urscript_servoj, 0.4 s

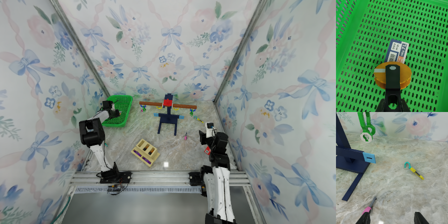R joints -12 29 32 -29 -19 -9, 248 -299 225, 90 15 -42, 17 -99 0, 47. L joints 15 118 84 -20 0 -1, 509 437 77, 58 15 -80, 26 -96 1, 16. Camera -121 -56 898, 63 0 -78, 0 -100 0
servoj([-0.2061, 0.5001, 0.5603, -0.5053, -0.3392, -0.1629]) # right
rq_move(126) # right
servoj([0.2550, 2.0517, 1.4637, -0.3417, -0.0064, -0.0147]) # left
rq_move(211) # left

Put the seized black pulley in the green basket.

rq_move(127) # right
servoj([0.2611, 2.0584, 1.4597, -0.2697, -0.0019, -0.0007]) # left
rq_move(252) # left
